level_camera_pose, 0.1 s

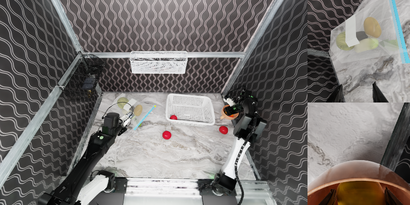R 581 836 590, -4 94 34, 94 -8 32, 63. L -208 666 413, 1 59 81, 62 63 -47, 40. Camera 884, -1 77 64, 100 1 0
R645709397496594534594492532063 L448666353501559581562563453040

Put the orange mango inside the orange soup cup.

R645707398497593536594491532062
